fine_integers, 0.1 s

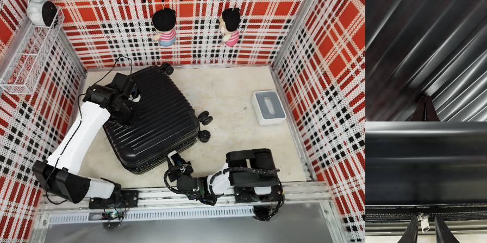R 147 61 104, 86 48 -17, 48 -87 1, 24. L 243 204 231, 21 -9 -97, -33 -94 1, 0. Camera -166 17 930, 50 -1 -86, -4 -100 -1
14658,6141,10352,-21109,-5515,-17885,2408,24335,20402,23117,30279,-5131,3411,0

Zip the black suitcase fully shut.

14658,6363,10367,-21033,-5550,-17925,2340,22339,21256,21080,30786,-5124,1336,0
